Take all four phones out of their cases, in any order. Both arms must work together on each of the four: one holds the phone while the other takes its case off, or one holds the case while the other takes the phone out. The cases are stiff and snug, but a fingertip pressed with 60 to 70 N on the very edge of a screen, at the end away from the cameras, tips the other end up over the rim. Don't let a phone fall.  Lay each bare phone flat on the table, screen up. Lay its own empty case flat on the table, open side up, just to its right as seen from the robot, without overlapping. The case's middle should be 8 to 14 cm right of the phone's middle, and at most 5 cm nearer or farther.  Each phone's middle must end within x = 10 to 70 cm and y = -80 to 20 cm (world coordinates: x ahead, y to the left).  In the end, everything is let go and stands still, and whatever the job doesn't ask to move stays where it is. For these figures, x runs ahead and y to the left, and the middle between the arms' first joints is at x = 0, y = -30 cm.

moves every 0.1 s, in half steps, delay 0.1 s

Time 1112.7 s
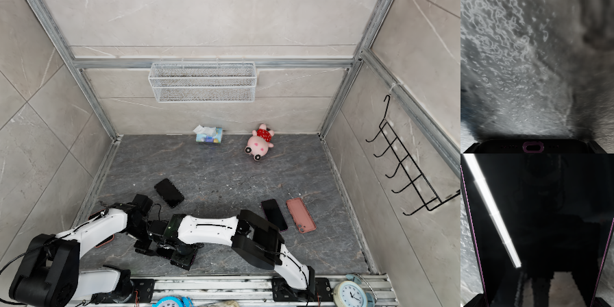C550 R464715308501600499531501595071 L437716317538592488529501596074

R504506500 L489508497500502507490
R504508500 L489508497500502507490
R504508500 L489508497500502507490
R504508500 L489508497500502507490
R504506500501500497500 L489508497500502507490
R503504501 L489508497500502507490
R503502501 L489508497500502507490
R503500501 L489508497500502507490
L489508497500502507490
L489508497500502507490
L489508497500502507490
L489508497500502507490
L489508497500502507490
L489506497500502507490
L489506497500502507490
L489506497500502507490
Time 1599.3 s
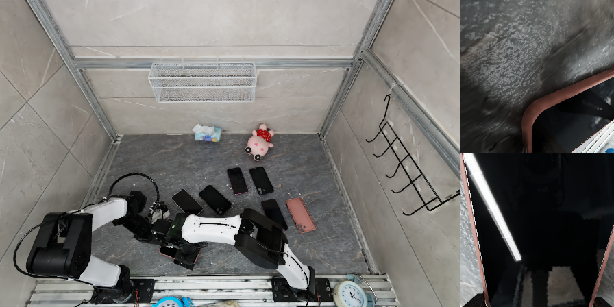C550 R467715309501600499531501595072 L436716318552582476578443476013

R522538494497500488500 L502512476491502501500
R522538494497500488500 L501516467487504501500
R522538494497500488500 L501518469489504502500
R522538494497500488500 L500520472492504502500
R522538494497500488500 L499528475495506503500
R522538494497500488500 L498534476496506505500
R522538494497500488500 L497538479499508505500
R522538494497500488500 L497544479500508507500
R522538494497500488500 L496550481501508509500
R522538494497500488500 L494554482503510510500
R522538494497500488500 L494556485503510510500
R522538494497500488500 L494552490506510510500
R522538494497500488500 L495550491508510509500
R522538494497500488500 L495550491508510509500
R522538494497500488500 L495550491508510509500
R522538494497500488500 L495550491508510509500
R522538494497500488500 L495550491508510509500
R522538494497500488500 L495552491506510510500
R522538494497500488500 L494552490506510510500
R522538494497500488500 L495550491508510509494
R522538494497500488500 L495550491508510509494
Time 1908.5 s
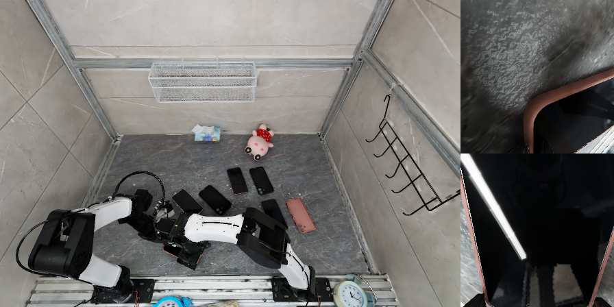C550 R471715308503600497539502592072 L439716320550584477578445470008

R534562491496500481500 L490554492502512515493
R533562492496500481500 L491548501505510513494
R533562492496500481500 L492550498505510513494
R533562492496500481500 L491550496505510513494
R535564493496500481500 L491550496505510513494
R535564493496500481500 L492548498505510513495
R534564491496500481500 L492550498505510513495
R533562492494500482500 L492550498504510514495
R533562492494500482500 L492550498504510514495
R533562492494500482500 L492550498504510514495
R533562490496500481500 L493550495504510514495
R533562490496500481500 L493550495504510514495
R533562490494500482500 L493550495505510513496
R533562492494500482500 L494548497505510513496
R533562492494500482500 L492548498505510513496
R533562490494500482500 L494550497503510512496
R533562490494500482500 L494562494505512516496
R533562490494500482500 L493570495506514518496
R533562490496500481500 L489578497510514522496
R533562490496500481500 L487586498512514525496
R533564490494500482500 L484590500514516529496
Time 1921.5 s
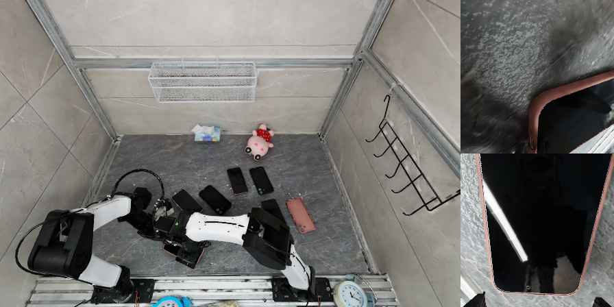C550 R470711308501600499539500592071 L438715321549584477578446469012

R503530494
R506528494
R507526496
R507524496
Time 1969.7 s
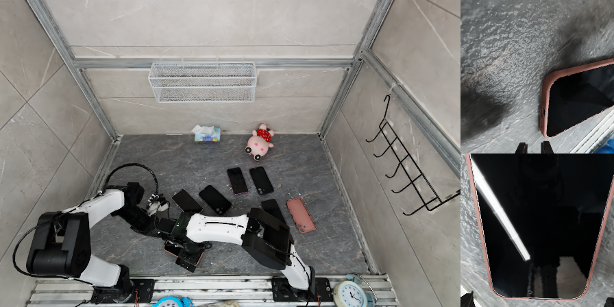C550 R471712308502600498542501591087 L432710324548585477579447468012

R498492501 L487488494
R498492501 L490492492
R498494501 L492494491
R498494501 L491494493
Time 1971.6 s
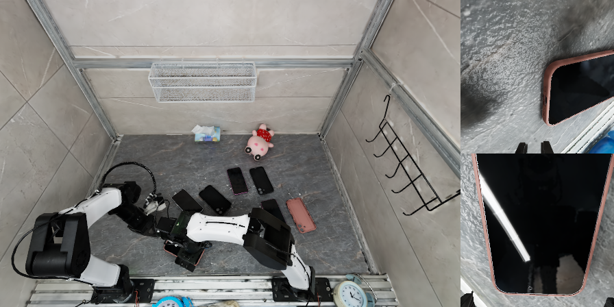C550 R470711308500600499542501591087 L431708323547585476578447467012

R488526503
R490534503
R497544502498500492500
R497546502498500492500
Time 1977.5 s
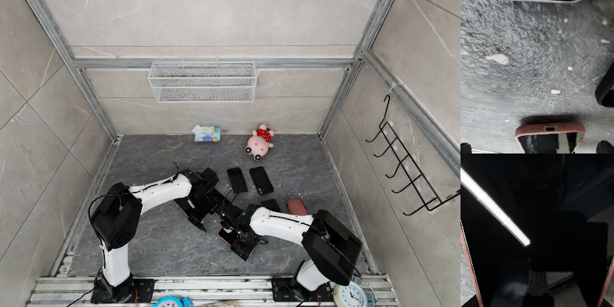C550 R518716316502600499562500579073 L486708336533591475564498576091

L524510505496486509500
L517510502498490508500
L512510500497494506500
L508508502
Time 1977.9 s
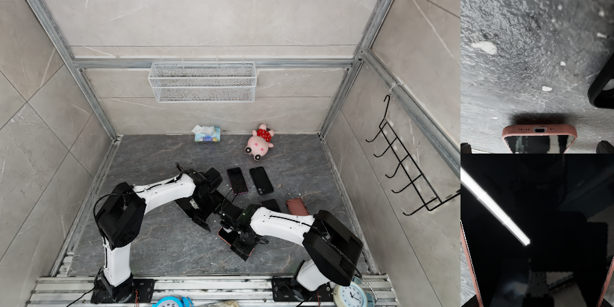C550 R518715316502600499562500579073 L488708337533591475560500580091

L508508502
L506508503
L505508501
L504508500
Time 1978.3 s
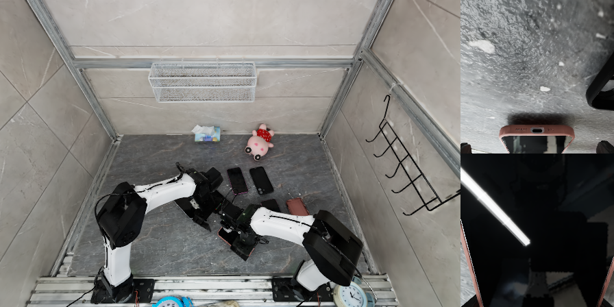C550 R518715316502600499562500579073 L489708337533591475559501581091

L502504496
L501502497
hold
R502502499
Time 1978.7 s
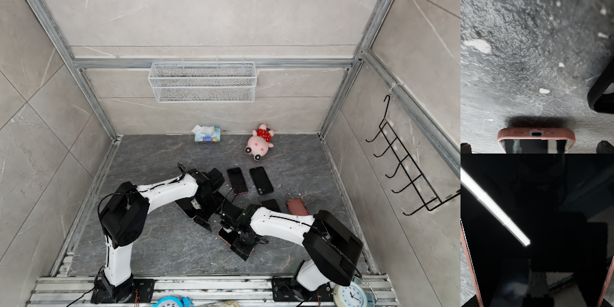C550 R518715316502600499562500579073 L489709337531592475559502581091

R502504499
R500506500
R498506501
R498506501
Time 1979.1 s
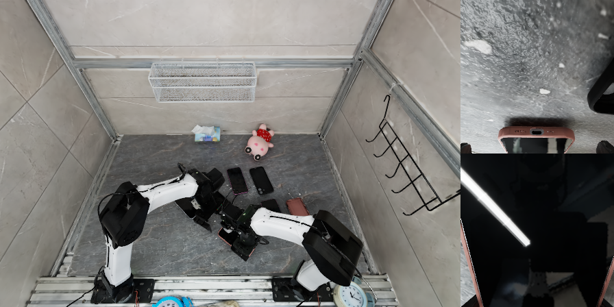C550 R518716316502600499562500579073 L489709337531592475559502581091

R500508500
R500508500
R500506500
R500504500
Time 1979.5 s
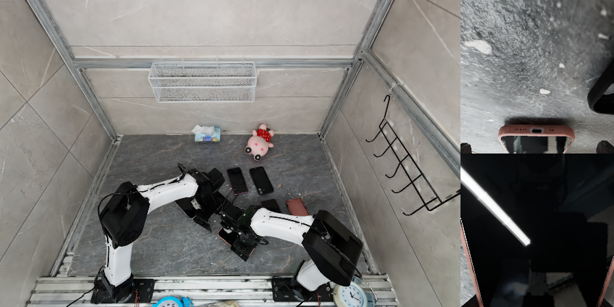C550 R518716316501600499562500579073 L489709337531592475559502581091

R500504500
R502504499
R502504499
R502504499
R502504499
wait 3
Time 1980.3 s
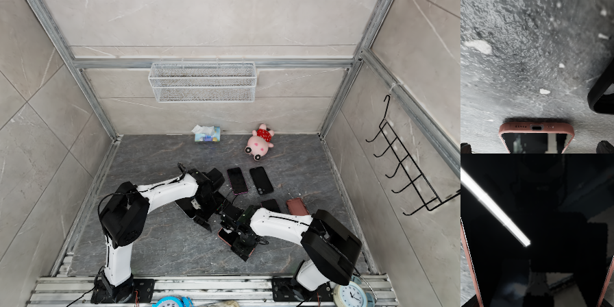C550 R518717316502600499562500579073 L489709337531592475559502581091

hold
R500502500
R500504500
R500504500
R500506500
R500506500
R500508500
R500500500
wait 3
R500500500500500500514
R500500500500500500514
R500500500500500500510
R498500497
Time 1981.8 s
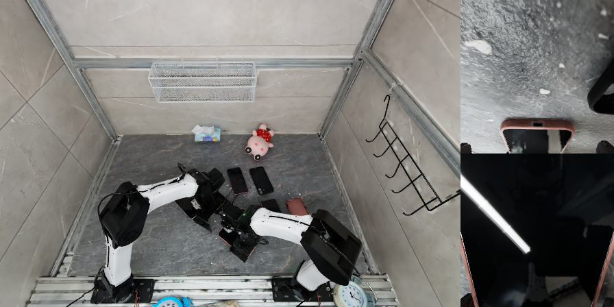C550 R518717317502600500562499578085 L489709337531592475559502581091

R500500496
R500500496
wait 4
R500492500 L505504497
R500484500501500502500 L513506495
R502478499 L518510492
R503474498 L523512489
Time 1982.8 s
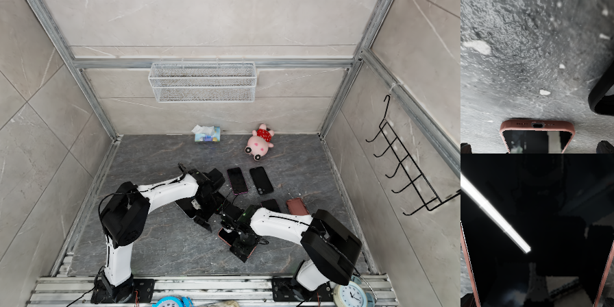C550 R518717316502600499562500578085 L490710337531592474559503580091

R502474496 L524508490
R500478493 L523508491
R500482493 L518506494
R500488493 L518506494
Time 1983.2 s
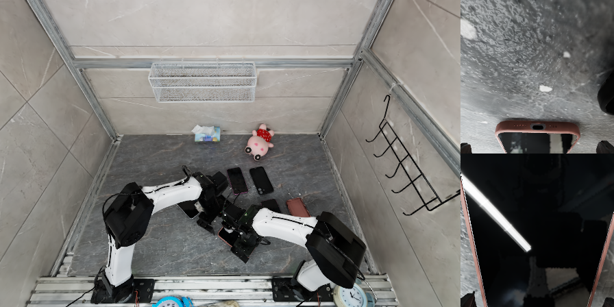C550 R519715315501600499562500578085 L493711335531592474560503580091

R501492497 L518508494
R501494497 L518508494
R501496497 L511506496
R501496497 L509502499
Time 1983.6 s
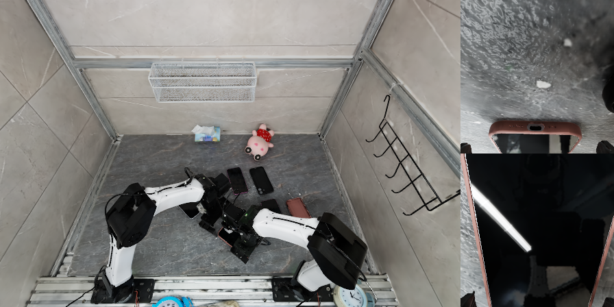C550 R519715315501600499562500578085 L495712334531592474560503580091

R501496497 L505500501
R501494497 L505500501
R501494497 L504500500
R502496499 L504500500
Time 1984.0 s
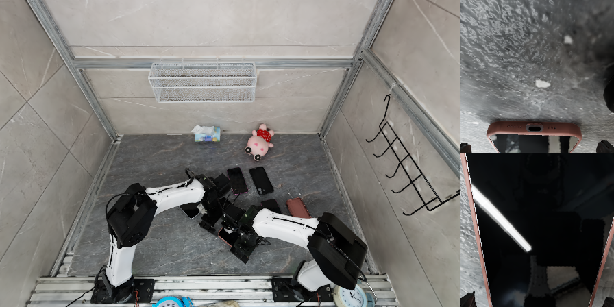C550 R518714315501600500562500578085 L495712334531592474559503580091

R503496498
R503498498
hold
hold
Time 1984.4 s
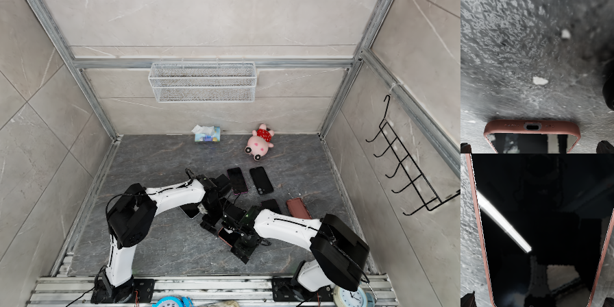C550 R519714315500600500562500578085 L496712334531592475559502581091

hold
R503500498500500500486 L502504496
R507500496500500500486 L505506493
R509500495500500500492 L506508490
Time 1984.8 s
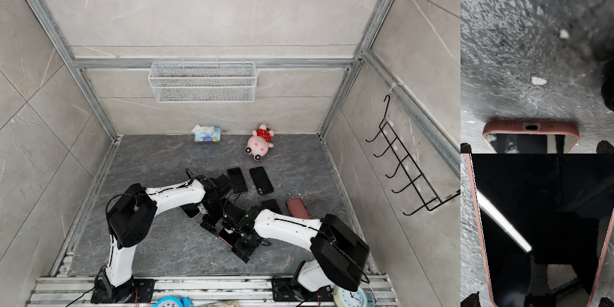C550 R519714314500600500562500578072 L496712334531592475559502581091

R505500497 L506512490
L504518491
L499518491
L497522490
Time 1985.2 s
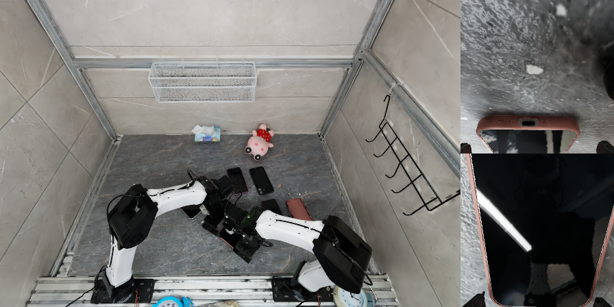C550 R520714314500600500562500578072 L498713333532592476559501581091

L495522491
L495520491
L493516492
L490514492
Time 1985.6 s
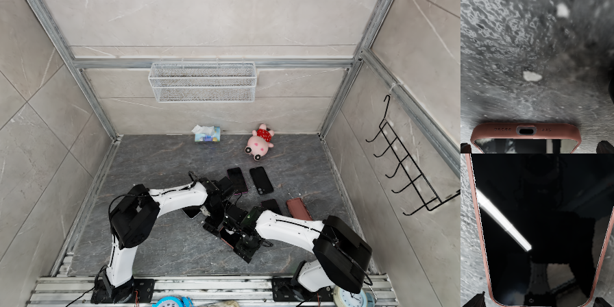C550 R520714314500600500562500578072 L498714333532592476559501581091

L490512492
L490512492
L490510492
L493508492
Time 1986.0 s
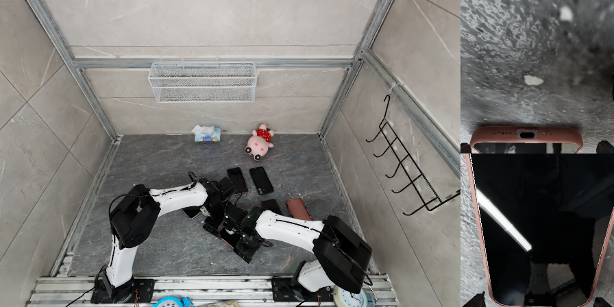C550 R520714314500600500562500578072 L498715332532592475559501581091

L495506496
hold
hold
L500502500500500500495
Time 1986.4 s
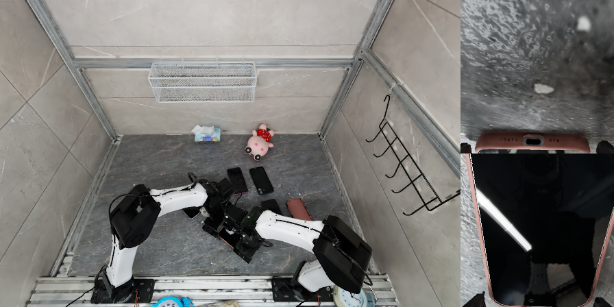C550 R520714314500600500562500578072 L497716332531592475559502581091

L500500500500500500495
L500500500500500500495
L500500500500500500495
L500500500500500500495
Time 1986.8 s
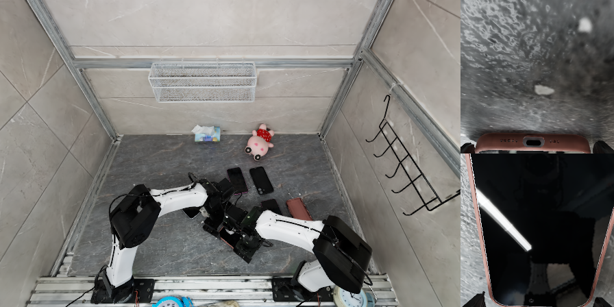C550 R520714314500600500562500578072 L497716332531592475559502581084

L500500500500500500495
L500500500500500500495
L500500500500500500495
L500500500500500500495
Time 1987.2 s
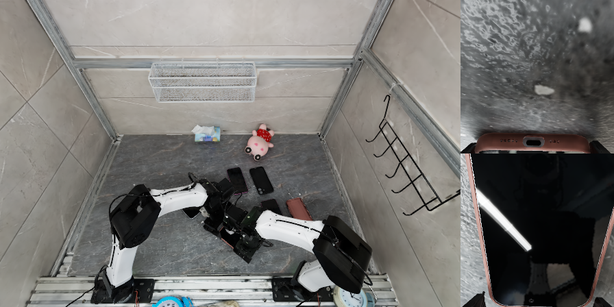C550 R520714314500600500562500578072 L497716332531592475559502581078

L500500500500500500495
L500500500500500500495
L500500500500500500495
L500500500500500500495
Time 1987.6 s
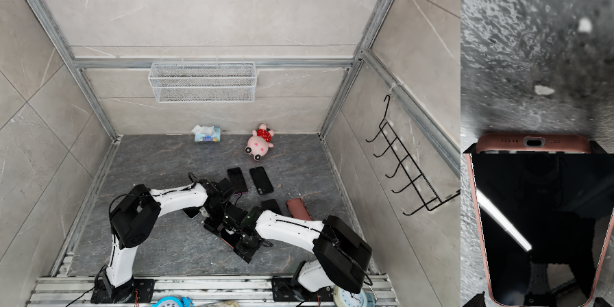C550 R520714314500600500562500578072 L497716332531592475559502581075

L500500500500500500509
hold
hold
hold
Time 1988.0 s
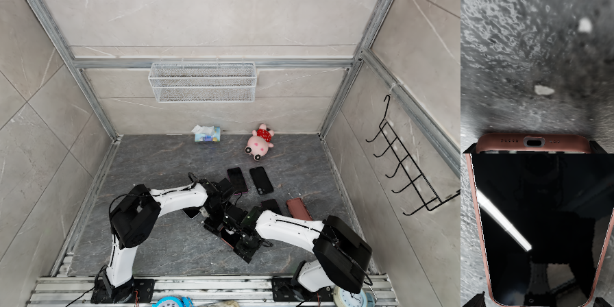C550 R520714314500600500562500578072 L497716332531592475559502581075

L500500500500500500490
hold
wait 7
R502502499 L492508498500500504490
R500504500 L485518497502500511490
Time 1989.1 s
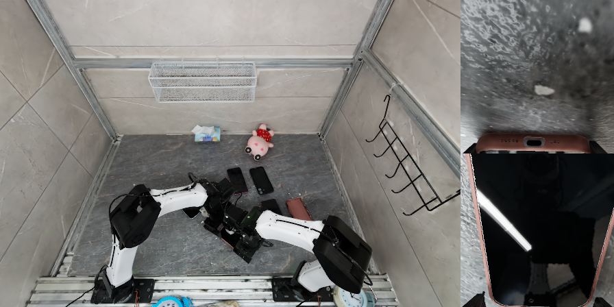C550 R520714314500600500562500578072 L497716332531592475559502581075

R500504500 L479524496501500513490
L476528495502500515490
L473532493501500518490
L473532493501500518490
L468538493500500521490
L465542492501500522490
L460546491501500525490
L457550490502500527490
L458548492502500527490
L458548492502500527490
L458548492502500527490
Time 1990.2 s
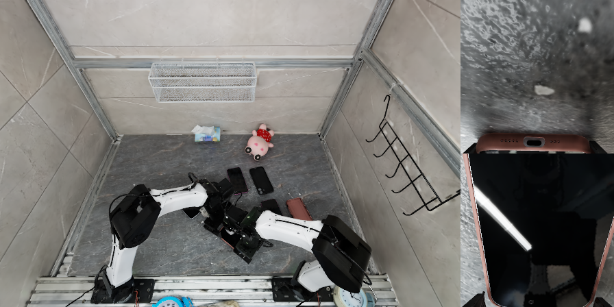C550 R520715314501600499562500578072 L497716332531592475559502581074

L458548492502500527490
L458548492502500527490
L458548492502500527490
L458548492502500527490
L458548492502500527490
L457548490502500527490
L458548492502500527490
L457548490502500527490
L457548490502500527490
L457548490502500527490
L458548492502500527490
L458548492502500527490
L457548490502500527490
L458548492502500527490
L457548490502500527490
R503500501 L457548490502500527490
L457548490502500527490
L457548490502500527490
L457548490502500527490
L457548490502500527490
L458548492502500527490
L457548490502500527490
L457548490502500527490
L458548492502500527490
L458548492502500527490
L457548490502500527490
L457548490502500527490
L458548492501500525490
L457548490501500525490
L457548490502500527490
L457548490502500527490
L457548490502500527490
L457548490501500525490
L458548492501500525490
L457548490501500525490
L457548490501500525490
L457548490501500525490
L457548490501500525490
L457548490501500525490
L457548490501500525490
L457548490501500525490
L457548490502500527490
L458548492501500525490
L457548490501500525490
L457548490501500525490
L457548490501500525490
L457548490501500525490
L457548490501500525490
L457548490501500525490
L457548490501500525490
L457548490501500525490
L457548490501500525490
L457548490501500525490
L458548492501500525490
L457548490501500525490
L457548490501500525490
L457548490501500525490
L457548490501500525490
L457548490501500525490
L457548490501500525490
L458548492501500525490
L457548490501500525490
L457548490501500525490
L457548490501500525490
L457548490501500525490
L458548492501500525490
L457548490501500525490
L457548490501500525490
L457548490501500525490
L457548490501500525490
L457548490501500525490
L457548490501500525490
L457548490501500525490
L458548492501500525490
L458548492501500525490
R501500502 L457548490501500525490
L457548490501500525490
L457548490501500525490
L457548490501500525490
L457548490501500525490
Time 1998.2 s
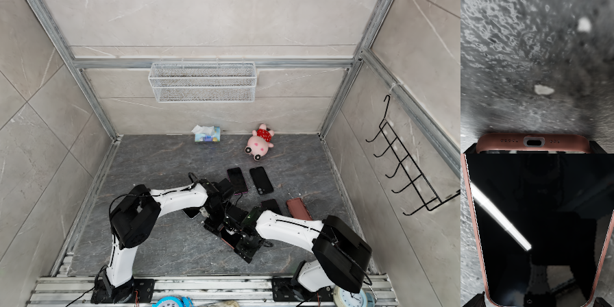C550 R520714314501600499562500578072 L497716332531592476559502581074

L457548490501500525490
L458548492501500525490
L457548490501500525490
L457548490501500525490
L457548490501500525490
R500502500 L457548490501500525490
R500504500 L458548492501500525490
R500506500 L457548490501500525490
R500506500 L457548490501500525490
R500508500 L458548492501500525490
R502510499 L457548490501500525490
